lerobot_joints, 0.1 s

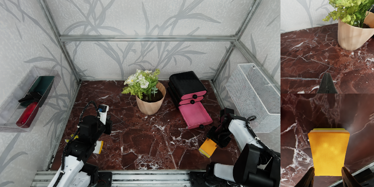R joints -18 74 44 -61 0 28, 179 -361 73, -1 1 -100, -73 -69 0, 47. L joints -15 36 28 -17 2 0, 264 224 208, 86 -27 -43, -30 -95 1, 0. Camera -131 57 882, 64 0 -77, 0 -100 0
{"right_j1.pos": -17.6, "right_j2.pos": 74.2, "right_j3.pos": 44.1, "right_j4.pos": -60.8, "right_j5.pos": 0.1, "right_j6.pos": 27.9, "right_grip.pos": 49, "left_j1.pos": -15.2, "left_j2.pos": 36.4, "left_j3.pos": 28.0, "left_j4.pos": -17.3, "left_j5.pos": 1.6, "left_j6.pos": 0.0, "left_grip.pos": 0}

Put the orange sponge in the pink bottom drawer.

{"right_j1.pos": -18.1, "right_j2.pos": 74.7, "right_j3.pos": 43.2, "right_j4.pos": -59.1, "right_j5.pos": 0.0, "right_j6.pos": 27.4, "right_grip.pos": 90, "left_j1.pos": -15.2, "left_j2.pos": 36.4, "left_j3.pos": 28.0, "left_j4.pos": -17.3, "left_j5.pos": 1.6, "left_j6.pos": 0.0, "left_grip.pos": 0}
